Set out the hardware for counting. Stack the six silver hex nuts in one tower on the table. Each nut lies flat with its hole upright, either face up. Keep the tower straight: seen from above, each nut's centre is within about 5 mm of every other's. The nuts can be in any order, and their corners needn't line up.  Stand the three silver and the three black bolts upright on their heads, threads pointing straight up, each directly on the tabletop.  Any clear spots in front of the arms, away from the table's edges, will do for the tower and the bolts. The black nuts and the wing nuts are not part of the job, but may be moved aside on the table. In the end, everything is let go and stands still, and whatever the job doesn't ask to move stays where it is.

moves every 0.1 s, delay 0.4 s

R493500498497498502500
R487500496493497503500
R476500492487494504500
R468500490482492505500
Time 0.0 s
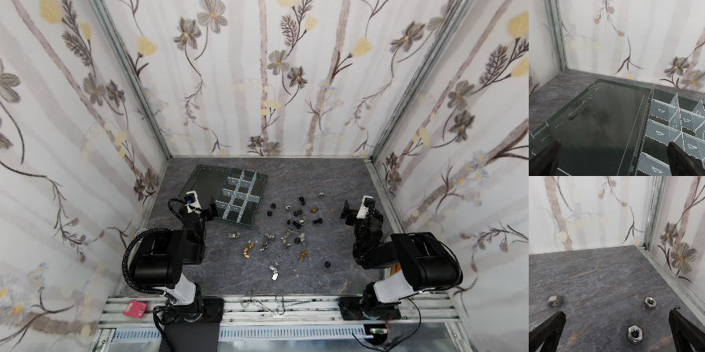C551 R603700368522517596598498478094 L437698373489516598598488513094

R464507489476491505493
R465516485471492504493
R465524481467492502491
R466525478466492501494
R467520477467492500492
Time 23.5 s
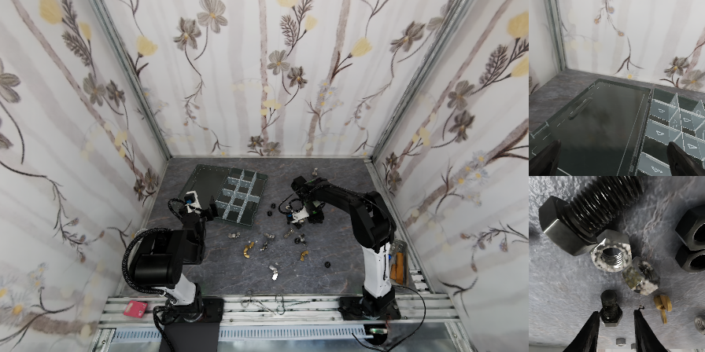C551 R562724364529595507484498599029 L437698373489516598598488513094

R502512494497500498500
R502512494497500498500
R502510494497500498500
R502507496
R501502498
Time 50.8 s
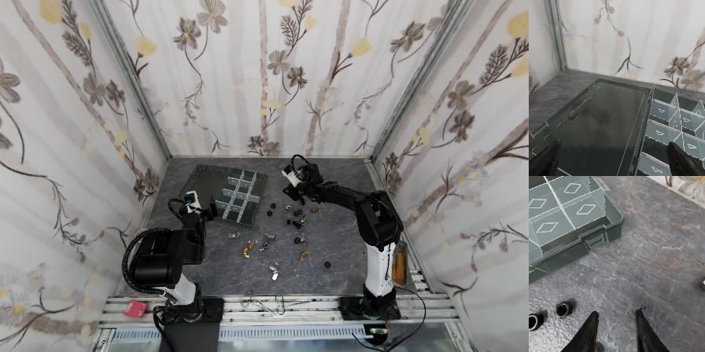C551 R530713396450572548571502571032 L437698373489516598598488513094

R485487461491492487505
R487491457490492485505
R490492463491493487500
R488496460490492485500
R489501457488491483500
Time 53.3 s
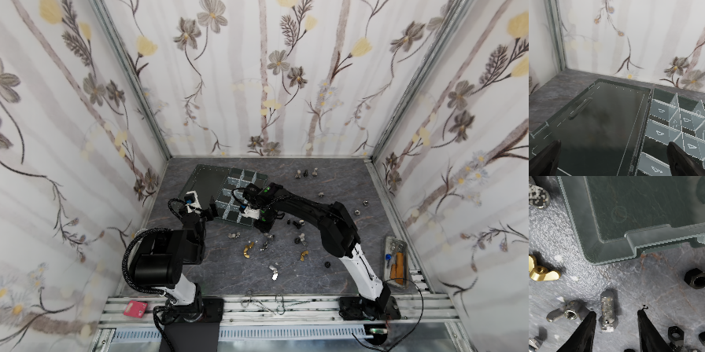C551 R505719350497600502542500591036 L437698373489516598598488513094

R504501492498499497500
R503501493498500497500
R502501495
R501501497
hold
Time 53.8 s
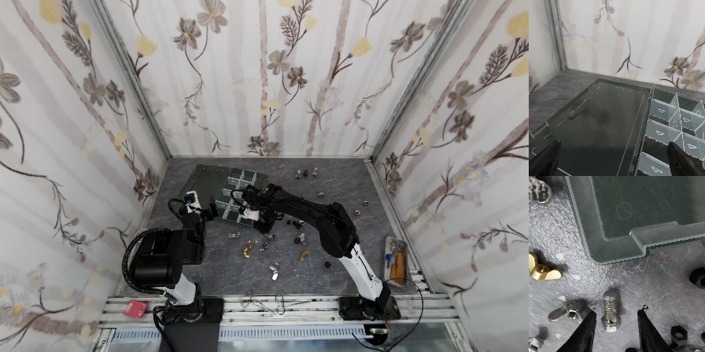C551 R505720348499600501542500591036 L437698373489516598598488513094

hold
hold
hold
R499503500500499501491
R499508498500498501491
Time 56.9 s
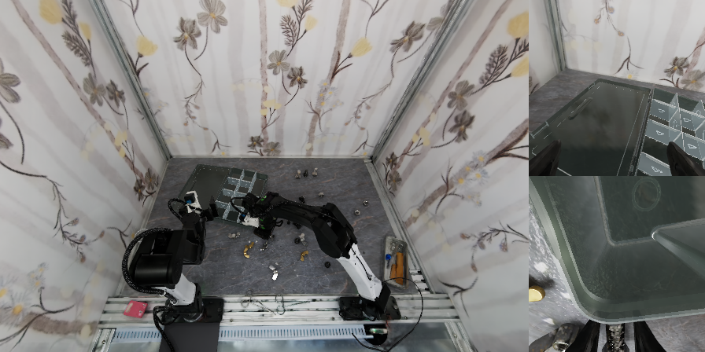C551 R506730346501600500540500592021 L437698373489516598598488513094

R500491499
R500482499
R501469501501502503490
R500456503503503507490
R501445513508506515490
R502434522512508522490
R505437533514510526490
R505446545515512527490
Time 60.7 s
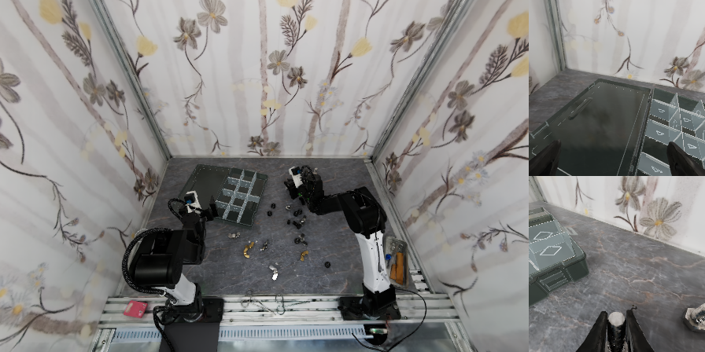C551 R532719413442534574579502561016 L437698373489516598598488513094

R507477522514500507490
R507481518512500506490
R508484516510501505490
R508487512508501505490
R508490510507501504490
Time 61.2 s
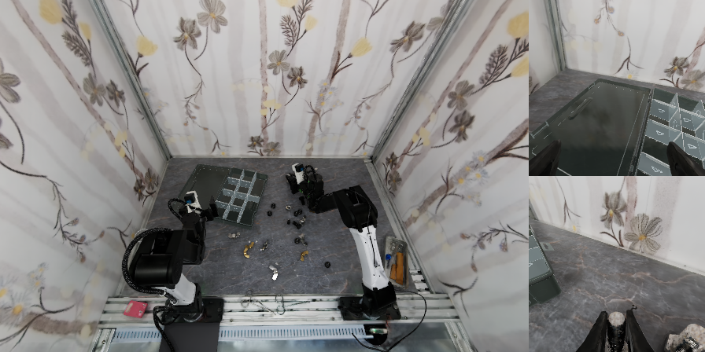C551 R534720424443521579581502558016 L437698373489516598598488513094

R508493509506501504490
R508496508506501504490
R508499507505502503490
R508499506504502503490
R509499506503502503490
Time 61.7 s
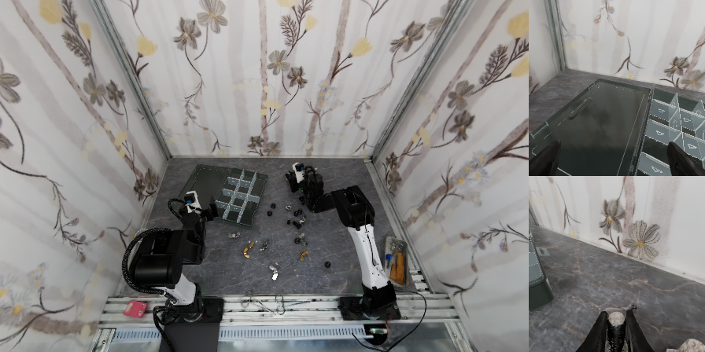C551 R534720426441516579581501559016 L437698373489516598598488513094

R508499506502502502490
R508499506502502502490
R508499506501502502490
R508499506
R508499505
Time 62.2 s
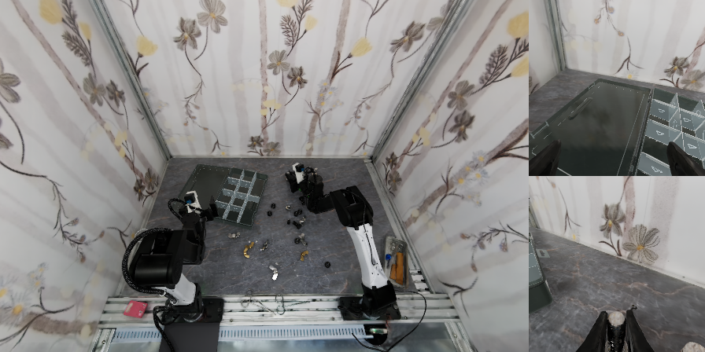C551 R534720427441513580580500559016 L437698373489516598598488513094

R507499504
R505499502
R503499502
R501499501
hold
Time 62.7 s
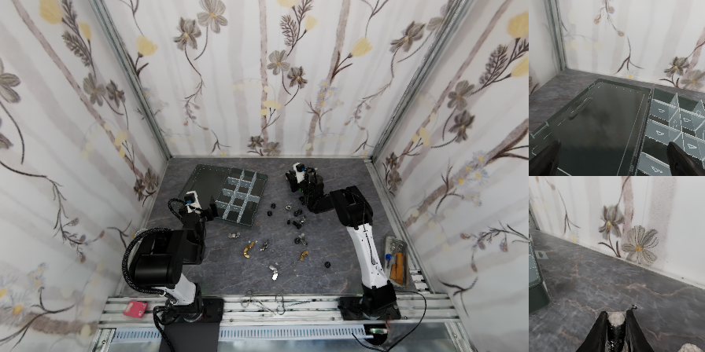C551 R535720427441512580580500559016 L437698373489516598598488513094

hold
R501499500500500500514
R501499500500500500513
R500499500500500500511
R499497500
R497495500
R497495500
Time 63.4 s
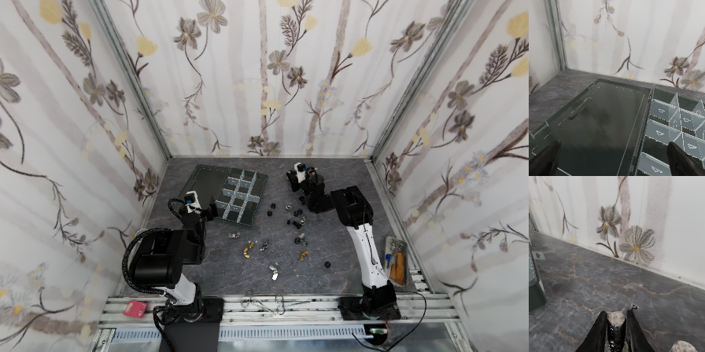C551 R536720428442511580581501559022 L437698373489516598598488513094

R497486500
R498477500
R499469500498499498500
R499459500496499496500
R496458493492497492500
R494464486488496488500
R496480473483495485500
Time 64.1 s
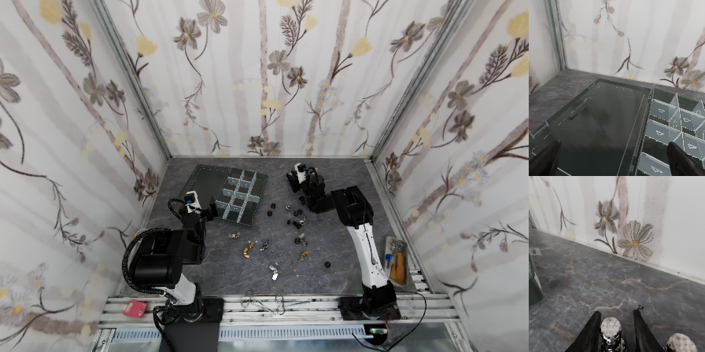C551 R537722428442514580581502558027 L437698373489516598598488513094

R498496463479494482500
R498505455476493481500
R497507451476493480500
R497506448476493480500
R498503447476493479500
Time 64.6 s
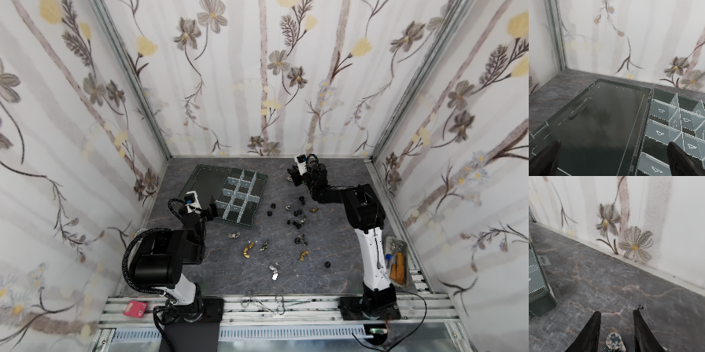C551 R537711426443530577581502559027 L437698373489516598598488513094

R500500448477493479500
R501495450478493480500
R502491450480493480500
R503489449480493480500
R503489448480492479505
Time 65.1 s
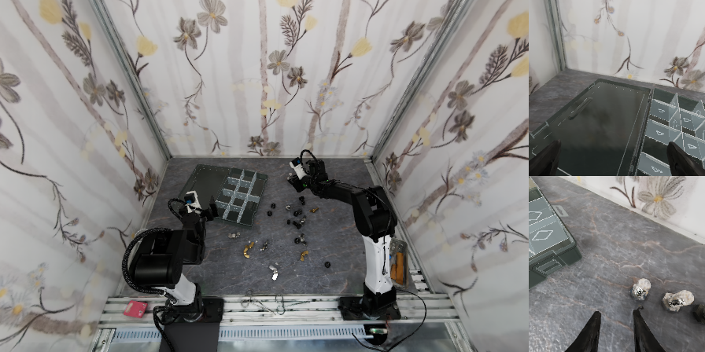C551 R537714411450563559577502563027 L437698373489516598598488513094

R504489447479492479505
R505489446479493479500
R507493445478493479500
R508498443477493478500
R510503442476493477500
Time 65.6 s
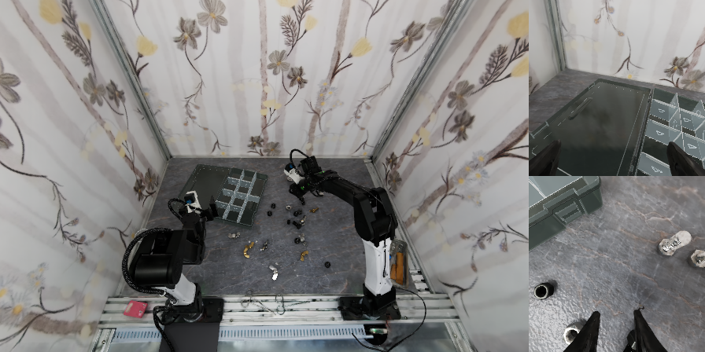C551 R537715396465586537574501567030 L437698373489516598598488513094

R511512441475494475500
R512516442475494476500
R512512453480496481500
R512510459483497484500
R511507466486498486500
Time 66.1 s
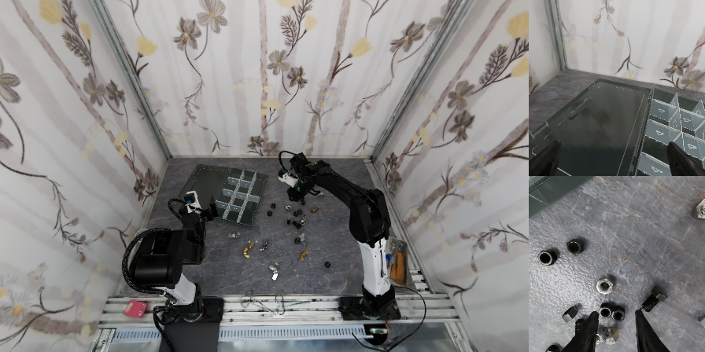C551 R537711381485598516569499572032 L437698373489516598598488513094

R508506470488498487500
R505506472489497489500
R505504474490498490500
R505501477491498492500
R504500480492499493500
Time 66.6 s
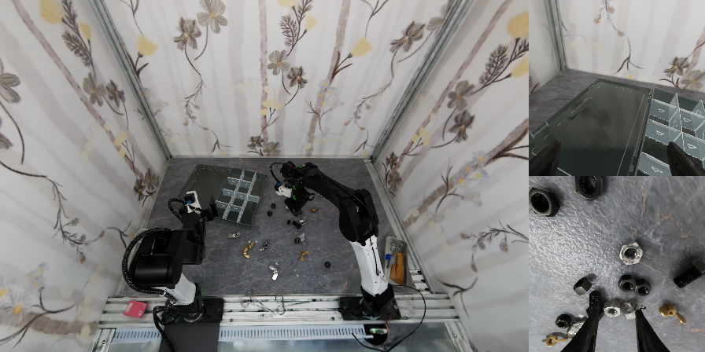C551 R539716369504600497565500576032 L437698373489516598598488513094

R504501480492499493500
R504502480492498492500
R504502479492498492500
R504500482493498494500
R504498484494499495500
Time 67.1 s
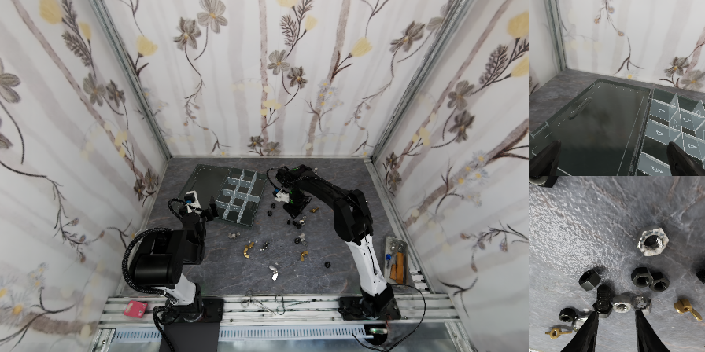C551 R540719364512599490564500577032 L437698373489516598598488513094

R504497487495499496500
R504497488495499496500
R503497488496499497500
R503497488496499497500
R503497489496499497500
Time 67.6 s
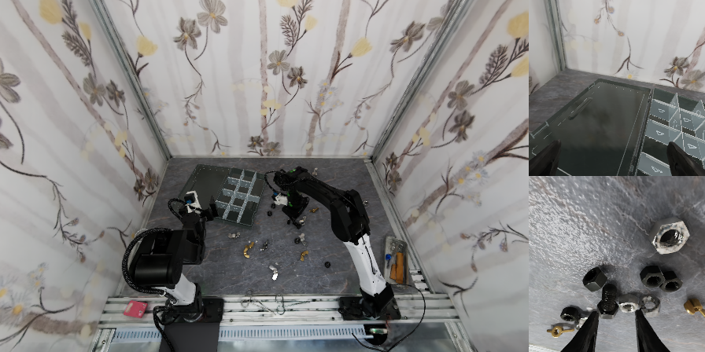C551 R540721362516598487564499577032 L437698373489516598598488513094

R503497491497499498500
R503498495
R502499498
hold
hold
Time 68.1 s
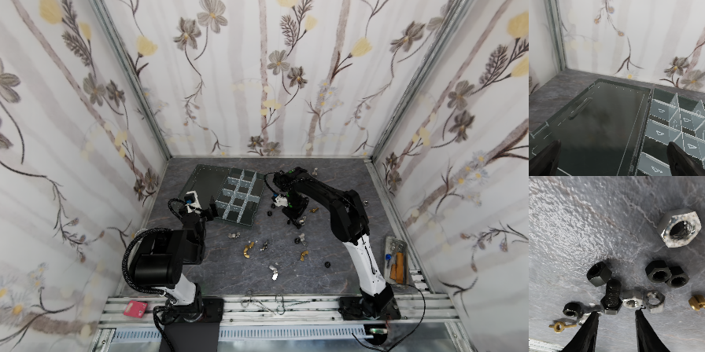C551 R540720360519597485563500578032 L437698373489516598598488513094

hold
R498502499500499500493
R497504499500499500493
R496509499
R496514500
R497516501
R497517503
